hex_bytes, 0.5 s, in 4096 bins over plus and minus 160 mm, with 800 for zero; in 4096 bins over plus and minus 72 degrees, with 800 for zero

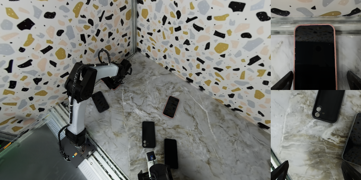R 77 689 -20, -11 89 44, 97 0 24, 92. L -162 748 522, -38 86 34, 66 -1 75, 92. Camera 769, 0 86 51, 100 0 0

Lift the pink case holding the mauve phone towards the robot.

8008008008008008000007FC7FD803800800800010
